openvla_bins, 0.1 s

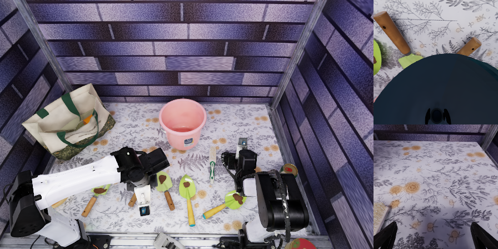R 236 132 956, 9 -38 92, 100 4 -8, 94. L -156 222 784, -3 43 90, -99 14 -10, 17. Camera 881, 0 -64 -77

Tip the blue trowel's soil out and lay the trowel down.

128 128 128 128 128 128 255 132 119 123 128 126 127 0
